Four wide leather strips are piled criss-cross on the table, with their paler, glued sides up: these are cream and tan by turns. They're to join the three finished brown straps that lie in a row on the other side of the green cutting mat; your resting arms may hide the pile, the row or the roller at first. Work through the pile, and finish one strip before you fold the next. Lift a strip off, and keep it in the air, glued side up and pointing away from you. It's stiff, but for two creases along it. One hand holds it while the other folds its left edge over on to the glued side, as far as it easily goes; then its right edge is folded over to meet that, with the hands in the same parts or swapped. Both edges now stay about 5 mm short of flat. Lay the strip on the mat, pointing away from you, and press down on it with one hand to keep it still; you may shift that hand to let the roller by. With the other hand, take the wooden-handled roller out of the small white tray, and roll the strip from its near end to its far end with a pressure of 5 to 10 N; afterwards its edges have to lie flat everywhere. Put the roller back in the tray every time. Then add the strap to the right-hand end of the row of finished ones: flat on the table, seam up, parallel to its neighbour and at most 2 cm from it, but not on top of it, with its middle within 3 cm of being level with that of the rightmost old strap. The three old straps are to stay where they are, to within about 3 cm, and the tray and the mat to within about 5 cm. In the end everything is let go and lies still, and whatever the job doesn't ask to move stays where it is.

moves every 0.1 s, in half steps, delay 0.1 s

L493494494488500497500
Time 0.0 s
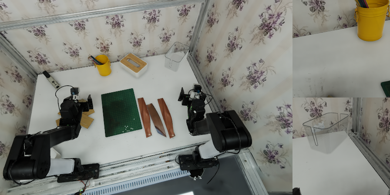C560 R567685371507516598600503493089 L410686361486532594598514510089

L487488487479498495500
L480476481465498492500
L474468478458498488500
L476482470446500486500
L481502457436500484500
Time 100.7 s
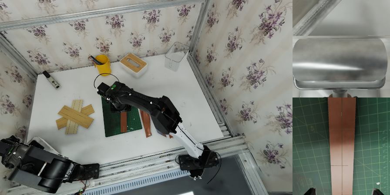C560 R470702345499599512600500510057 L359708288463589524555500584022

L512536492
L512538492
L512540490
L512534490
L514528491
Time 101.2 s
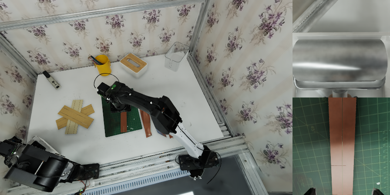C560 R470702345499599512600500510057 L359712288462589524555500584022

L514522491
L514522491
L514522491
L514522491
L514520491
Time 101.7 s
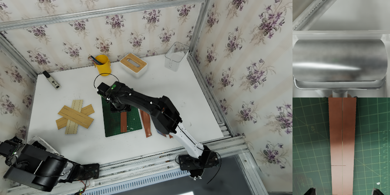C560 R470702345499599512600500510057 L359713288462589524555501584022

L512514492
L508508494
L503502497
hold
hold
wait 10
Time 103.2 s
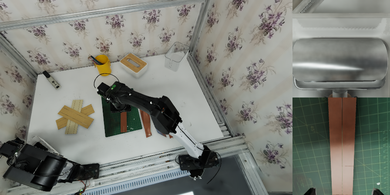C560 R470703345499599512600500510057 L360714287464590523555501584022

hold
hold
R500516500 L500500500500500500524
R500530498 L500500500502500500524
R502552498 L500500500502500500521
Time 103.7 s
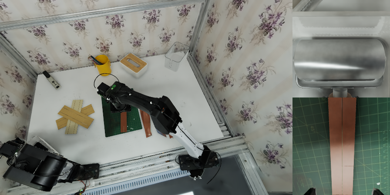C560 R470703345499599512600500510057 L360714287463590523555501584044

R503568497 L504502501
R500560500 L506502499
R496550501 L506502499
R495536503 L509488498
R498528502 L509472498
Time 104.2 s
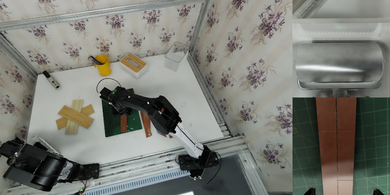C560 R471713345500599512600499510057 L360714287463590524555501584045

R500524500 L512444494
R502524498 L510422494
R502520498 L516398493
R505516497 L526388492496500491500
R505514497 L555412521492498480500
